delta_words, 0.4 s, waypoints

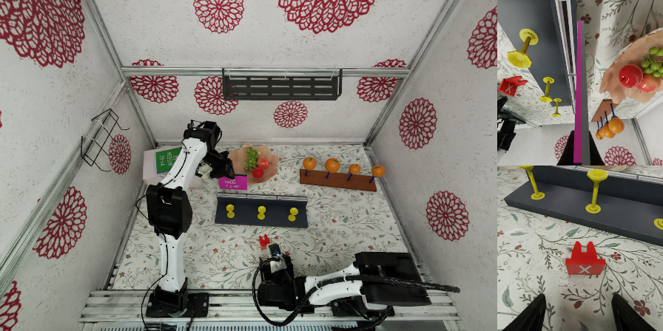R 82 854 259, -25 52 82, 96 0 30, 65. L -63 707 521, 50 87 2, 7 -6 100, 6. Camera 894, 0 78 63, 100 0 0

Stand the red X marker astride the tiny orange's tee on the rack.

R right 3 up 4 away 11 tipaway 2 cw 1 tipleft 1 open 1 L left 6 down 14 near 9 tipnear 4 ccw 1 close 6
